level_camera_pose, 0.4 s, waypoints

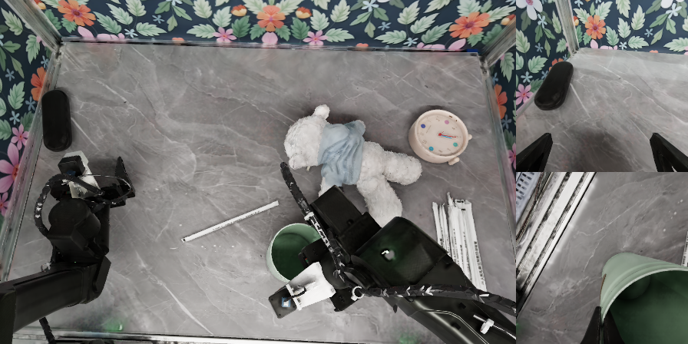R 90 613 3, -30 94 -16, -47 0 88, 4. L -345 672 230, -22 29 93, 97 6 22, 96. Camera 762, -1 95 31, 100 1 0
R523653251470594484453500588004 L414668308478529593597506522096

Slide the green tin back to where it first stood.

R523653250471594483453501588029
